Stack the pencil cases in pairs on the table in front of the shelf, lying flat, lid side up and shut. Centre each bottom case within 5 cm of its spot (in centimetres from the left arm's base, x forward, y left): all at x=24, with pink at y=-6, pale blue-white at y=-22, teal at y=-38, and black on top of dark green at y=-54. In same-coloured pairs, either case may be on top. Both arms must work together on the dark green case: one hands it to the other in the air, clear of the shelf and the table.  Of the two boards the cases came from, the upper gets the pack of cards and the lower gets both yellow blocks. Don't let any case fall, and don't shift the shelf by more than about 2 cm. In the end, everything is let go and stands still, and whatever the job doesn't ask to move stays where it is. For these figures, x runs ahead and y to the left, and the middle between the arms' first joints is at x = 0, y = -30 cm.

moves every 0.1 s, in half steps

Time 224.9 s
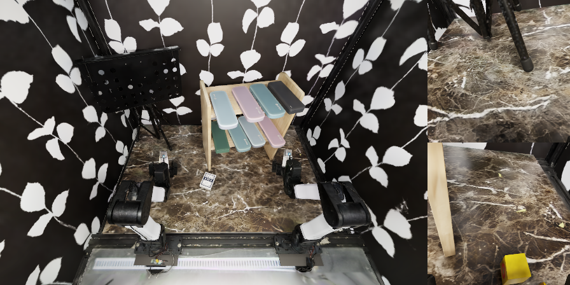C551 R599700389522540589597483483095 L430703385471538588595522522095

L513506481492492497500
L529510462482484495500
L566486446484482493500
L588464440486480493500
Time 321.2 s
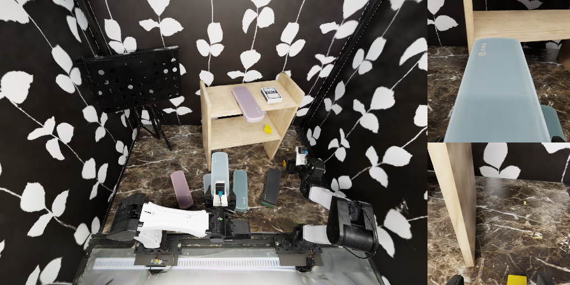C551 R604690387492534594600499509055 L506668333500523597600496501073

R572634469486508495505 L498638498501490490490
R537624464482506499500 L492632501503490490490
R511614463478504502500 L490628503503490490490
R494568474486500503500 L482624505502490494490
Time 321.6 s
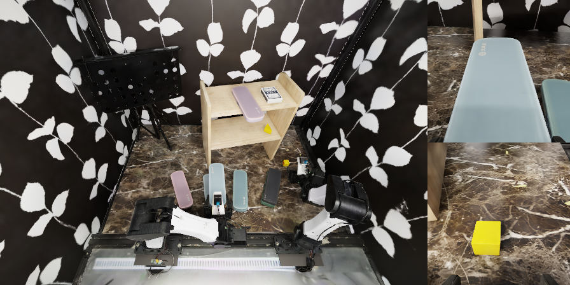C551 R612710383497545589600500503059 L504691333496523597600495506073

R493536481494498502500 L481616509502490496490
R495516486 L475598508502492504490
R493516483 L471580508501494512490
R491524479492498501500 L482546505501496510490
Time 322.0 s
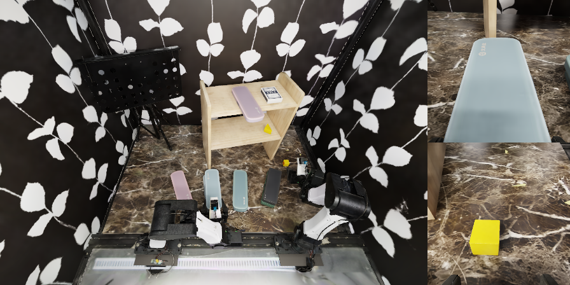C551 R612710383497543590600500503059 L500707334491523597599498510073

R491526479492498503500 L490522503501498508490
R493524481492498503500 L496508500
R495516488494498502500 L494504500502500506490
R496508494 L492504499501500508490
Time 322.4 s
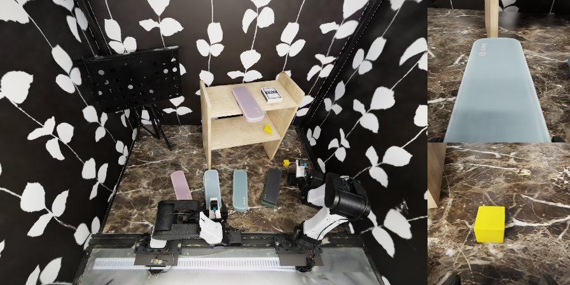C551 R611713381496546589600500504059 L500708334491523597599497510073

R496504496 L492504499501500510490
R498504496 L492504499501500510490
R498504498 L494502500501500510490
L496498500502500506490
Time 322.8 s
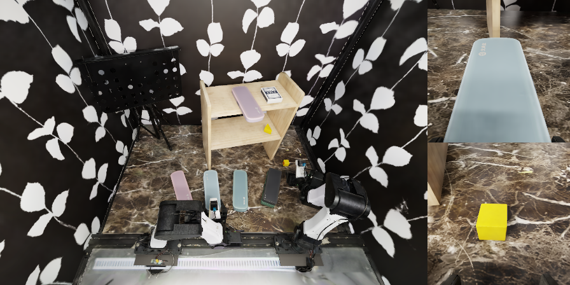C551 R611713381495546589600501505059 L499709334490523597599500511073

L500496500
L502494500
L504496500
L504496500
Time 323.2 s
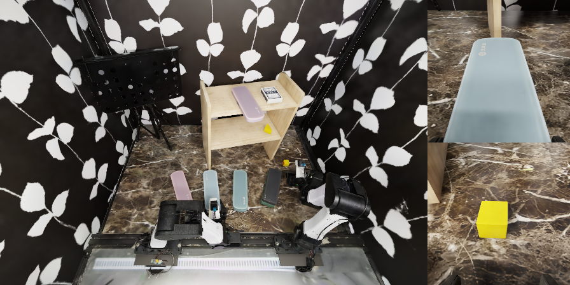C551 R610714381495547588600501505059 L499709334489523597599501511073

L504496500
L502496500
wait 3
R502504522504502500500 L498508500502498498490
R503510542 L496518500502494496490
R504518558 L496528500500494496490
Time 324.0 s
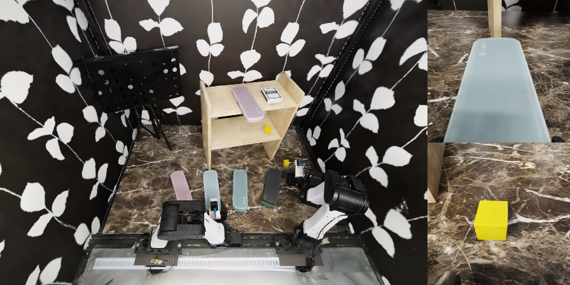C551 R610716383495548588600501505059 L499710334488522597599500512073

R499518566502502500500 L496532500500494498490
R500508564 L496522500
R500502560500504500500 L500516500500498502490
R502498554502504500500 L498508500498500502518
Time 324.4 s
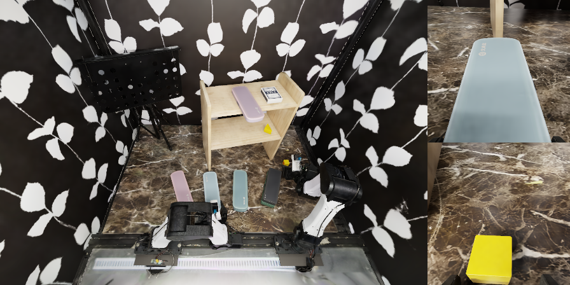C551 R610717394494546588600501507059 L500713334487522597599499514074

R501502548 L498506500498500502518
R500512528498504500500 L496504500498500502516
R499514514 L496506500
R500514504498502502460 L492482499495500510500
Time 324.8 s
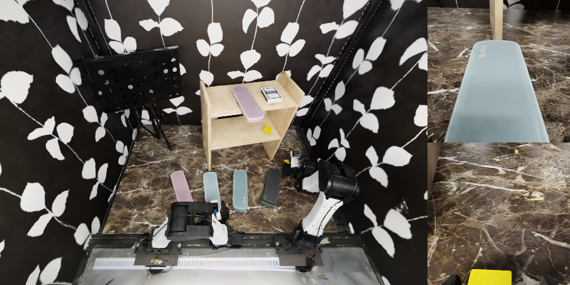C551 R610716398494546589600500507049 L500713334487521597599500513090

R500510504498502502460 L490456501493502520500
R500510504498502502460 L481424507483504519500
R500508504498502502472 L477404512475504514500
R500508504498502502473 L446404520463506515500
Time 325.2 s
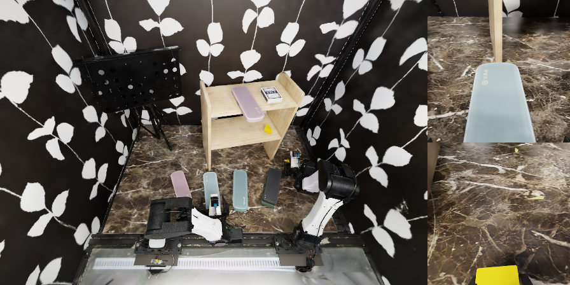C551 R610717398494546589600500506027 L498699336488525596599501512090

R500508504498502502473 L422420523452510521500
R495498488490498503490 L400430521446518524500
R490490471482496505490 L400430519444524522500
R487458461482496505490 L405432517449532519500
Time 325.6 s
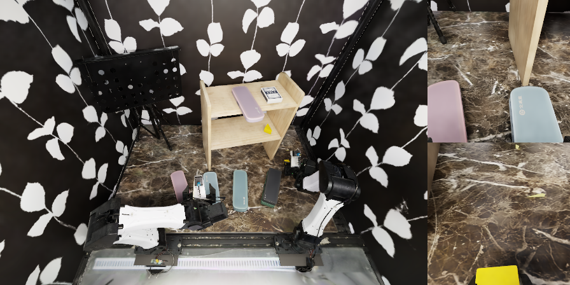C551 R609716397494549587600502506027 L481681342488543590599503512090

R485426459486498503490 L413434514453540517500
R460402463494502502490 L423426511465548510500
R434398465496504500490 L433412509476552502500
R412410466496504500490 L440404504490548497500
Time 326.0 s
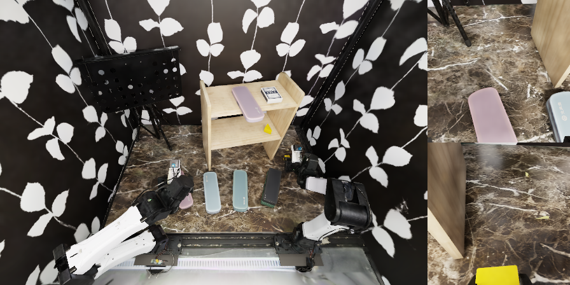C551 R601698393491548587600502509027 L459666346492554584600505506090

R414420468494506500490 L448396500500546496500
R422420471496508500490 L456400497510538495500
R427412477498508498490 L458396495519530493500
R421400477502506498490 L470406496522520494500
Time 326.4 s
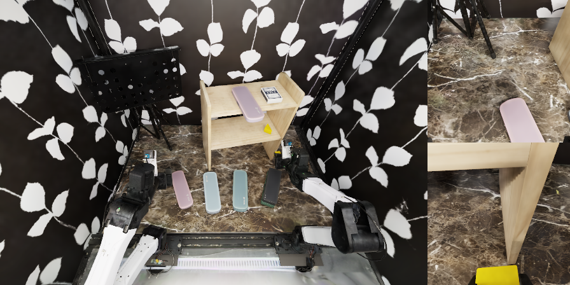C551 R583684390488548587599502513027 L441652345490553584600504509090

R417392476504504498490 L478416498526512494500
R414386474508502499490 L506442502522516496500
R416384474510500499490 L522458506518520495500
R431398479512498501490 L528462508516520495500
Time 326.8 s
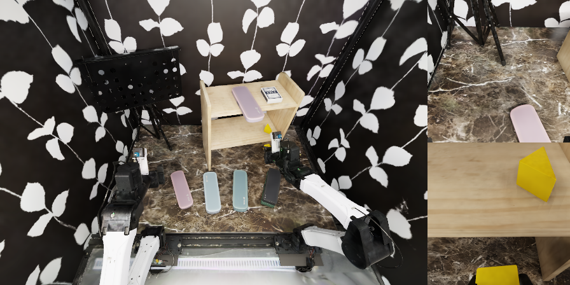C551 R564666387482544588598501520027 L437648344489551586599504510090

R447410484514496503490 L528462508516518495500
R481444491510502503490 L524460508518514497500
R500464494508504503490 L522462507518512497500
R510474497506506500490 L518464507516510497500
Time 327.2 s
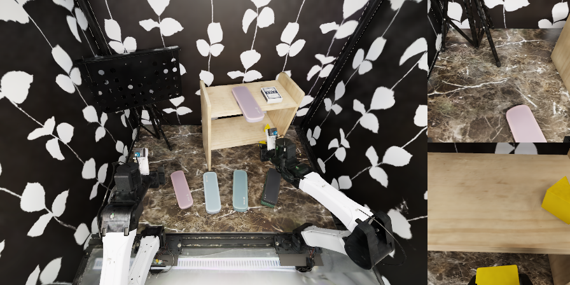C551 R558660386480542589598501522027 L438646344492549587600503507090

R510474497506504500490 L513468509514508497500
R508472497508504503490 L510476507510506499500
R508470499508504503490 L504488504506504498500
R506470498508504503490 L500496502
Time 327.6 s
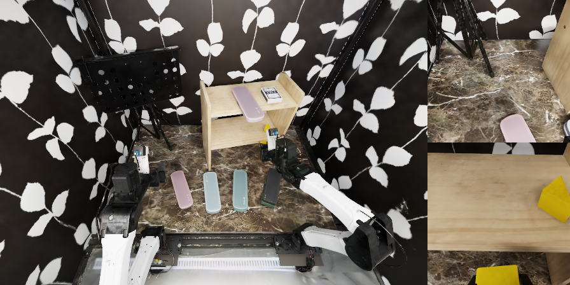C551 R559659386481541589598501521027 L440643345497544590600501503090

R504476500506502502490
R502490500
L498504500
L498504500
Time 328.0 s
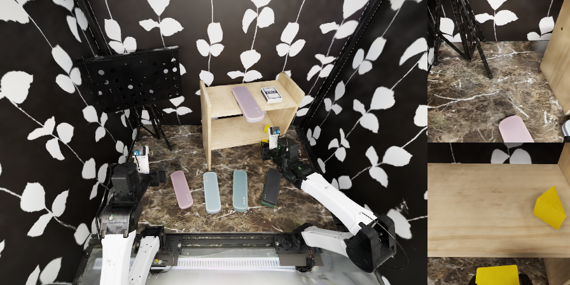C551 R559657386481539590598501520027 L440642345498544590600501502090

L498504500
L498504500
L498504500
L498504500
L498504500
R490498527502498500490 L498504500
R482494553506496502490 L500504500
R476498581506496502490 L498504500
R476498593506496500490
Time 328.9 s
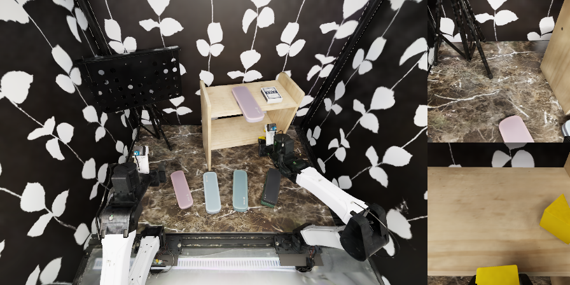C551 R557658393481539590598502520027 L440642345497544590600501503090

R480498593506496500490
R480498591508496501490
R483508573506498500490
R488518557
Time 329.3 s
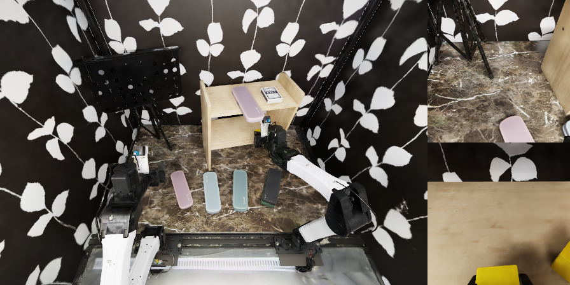C551 R555660406482539590598502519027 L440642345497544590600501503090

R492520534
R499514518500498498490
R499504512502498498522
R499504510500498498522
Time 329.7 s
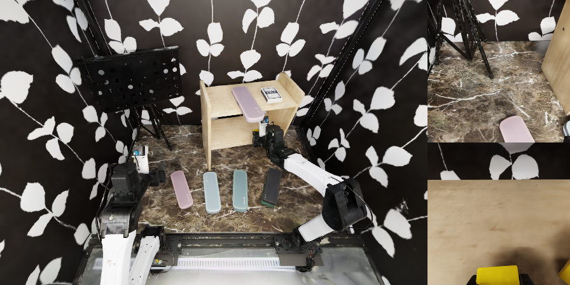C551 R554662408482539590598502519038 L440642345497544590600501503090

R499504510500498498520
R499504508
R499504508
R499506508
R507506480
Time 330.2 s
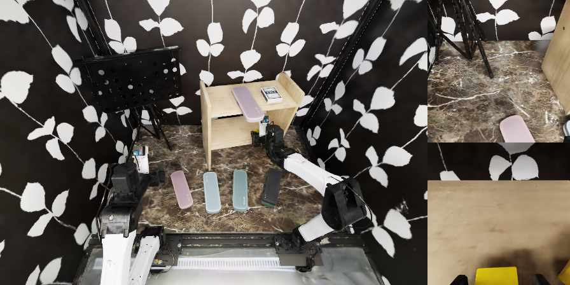C551 R554663408482539590598501519049 L440643345497544590600501503090

R515506453496500498500
R524508413492502497500
R530502384492504495500
R535490370488506495500
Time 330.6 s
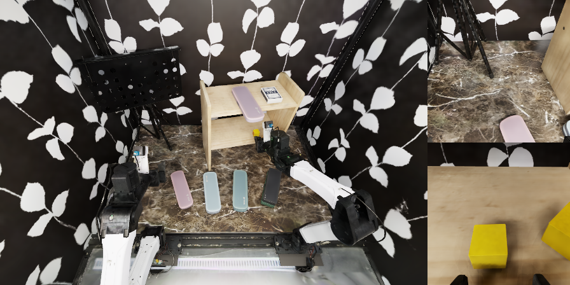C551 R558661397482540590598501519049 L440643345497544590600501503090

R531488366482508493500
R520460381479510491512
R513442395475510488512
R500416410477510488514
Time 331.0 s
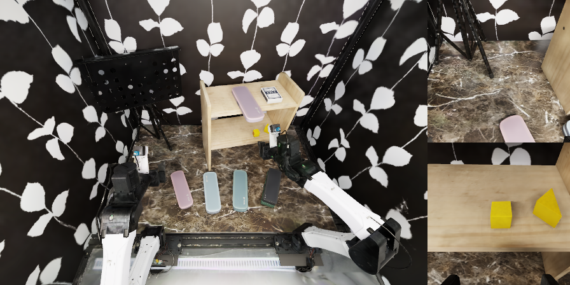C551 R557648381483543589598500519062 L440643345497544590600501503090

R498398418481510491509
R490396419483508491515
R483400427485508489511
R468410442487504489516
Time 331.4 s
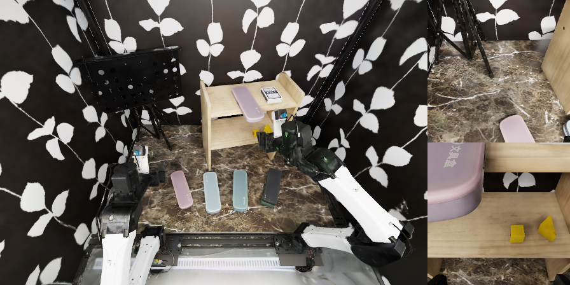C551 R550621371480541589598502521081 L440643345497544590600501503090

R461418453489502489510
R466436468495500492508
R470448476498498496500
R491484481496500494500
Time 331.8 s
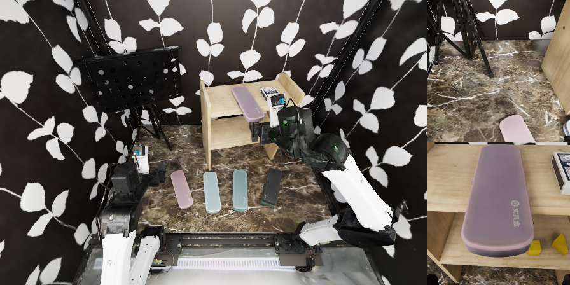C551 R541605367475539589597504525091 L440643345497544590600501503090

R503504488496502494500
R511520491495504492500
R509520493494504494500
R509518493494504494500
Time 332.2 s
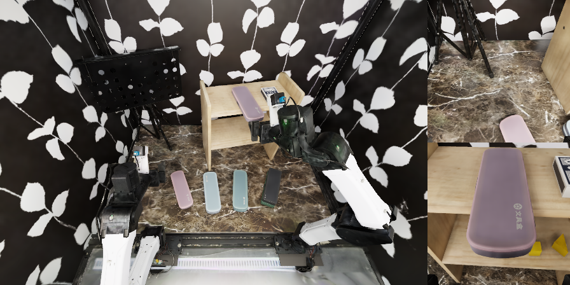C551 R541605366476540589597503525091 L440643345497544590600501503090

R507518492496504494500
R506514494496502496500
R504512496
R506504496
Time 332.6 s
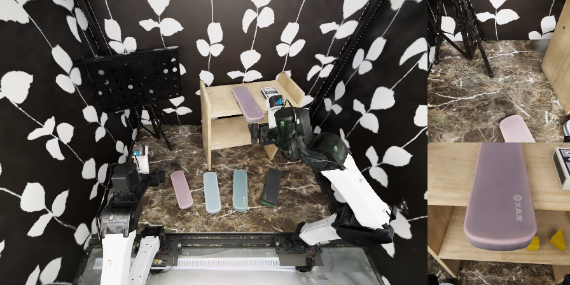C551 R541607366478542588597501524091 L440643345497544590600501503090

R504498498
R504496498
R504494498
R502496498
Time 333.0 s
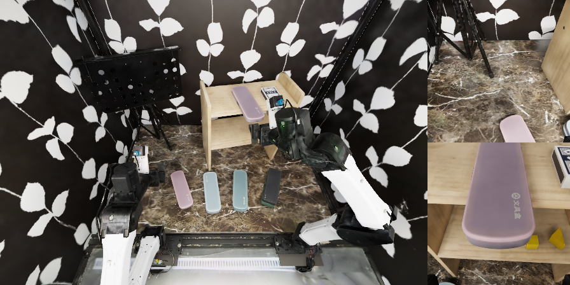C551 R542607365478542588597501524091 L440643345497544590600501503090

hold
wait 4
R487502521502498500500
R475504538504496502500
R470508554504496502500
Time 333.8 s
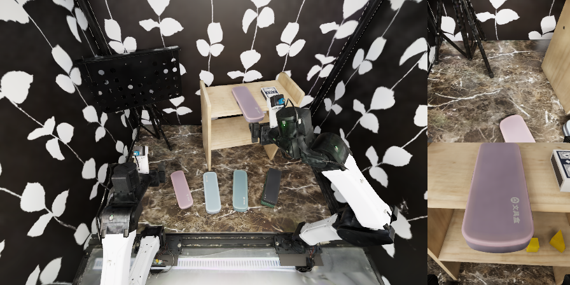C551 R542607367477541589597502524091 L440643345497544590600501503090

R468516564
R468516564500494498500
R470512560500492498500
R472504556500492500500
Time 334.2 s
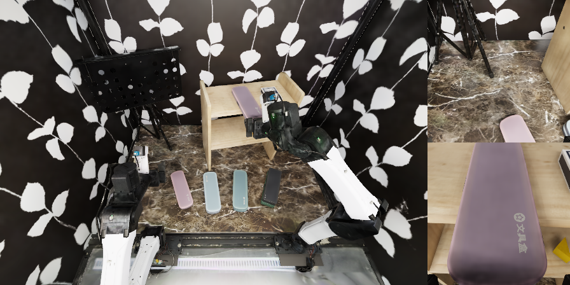C551 R539611376479543588597501523091 L440643345497544590600501503090

R474494554502494502500
R480486551504496502500
R485490549
R488492535
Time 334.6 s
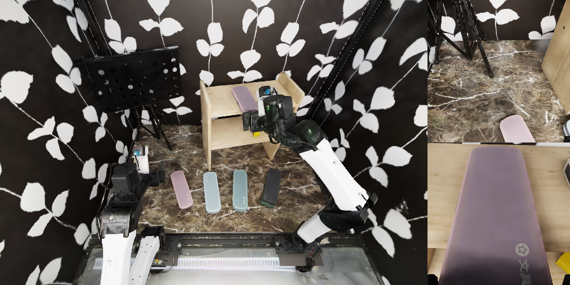C551 R538611384480543588598501522091 L440643345497544590600501503090

R489492521
R487490511
R487488509504496502500
R489488509
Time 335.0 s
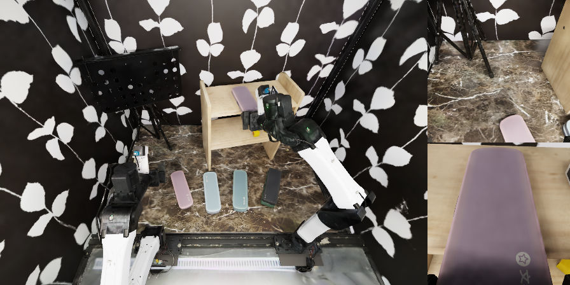C551 R537611385479543588597501523091 L440643345497544590600501503090

R491490507
R494498506
R498500504
hold
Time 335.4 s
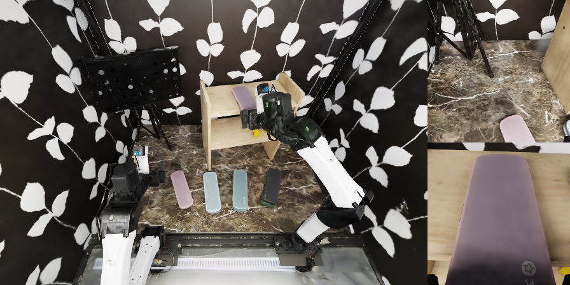C551 R536610386478542588597501524091 L440643345497544590600501503090

hold
hold
hold
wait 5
R500502500500500500460
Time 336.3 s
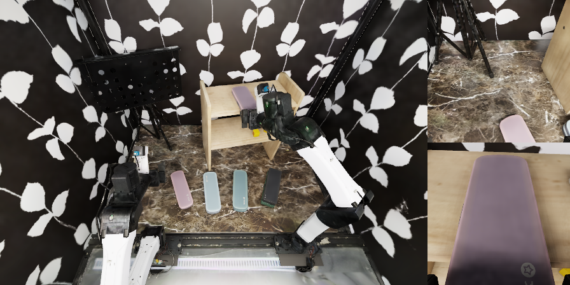C551 R536610386478542588597501524082 L440643345497544590600501503090

R500502500500500500460
R500502500500500500460
R500502500500500500460
R500502500500500500460
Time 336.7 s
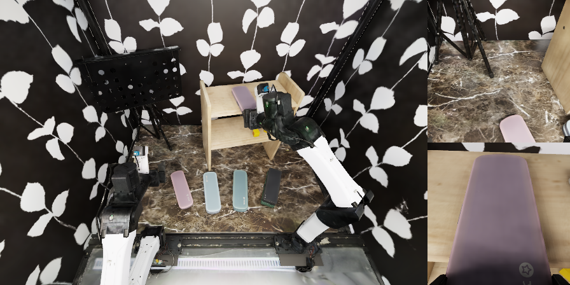C551 R536610386478542588597501524073 L440643345497544590600501503090

R507492486498502498490
R514482475494504496490
R512462439500502498490
R508448408506502500490
R495462367508496503490
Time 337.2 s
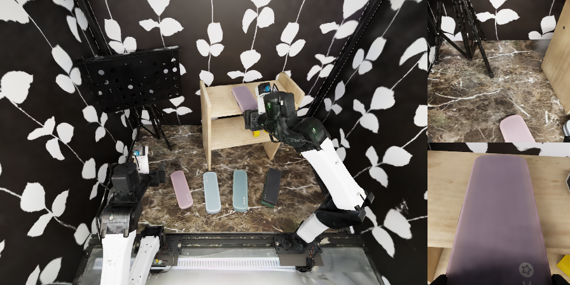C551 R535606378476542588597500526073 L440643345497544590600501503090

R497464345510494507490
R499478342509492511490
R494492351509494513490
R476524378505494512490
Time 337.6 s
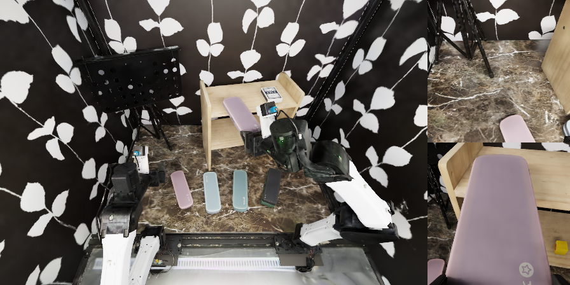C551 R529603350463537585592503539073 L440643345497544590600501503090

R459546397503494510490
R441570428499498510490
R430576445497500512490
R428584467497506514490
